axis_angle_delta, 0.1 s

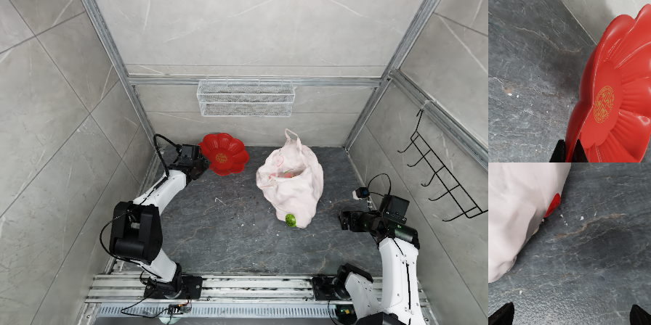R 216 -360 167, 60 2 -80, 4 -100 0, 92. L 456 236 183, 71 -11 -69, 46 -68 58, 4. Camera -116 54 872, 65 0 -76, 0 -100 1

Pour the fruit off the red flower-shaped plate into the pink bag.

right position: 0.0 0.0 0.0; gripper: 9.3
left position: 2.4 -1.2 -3.8; rotation: -0.98 0.13 -0.15 10.2; gripper: 0.0
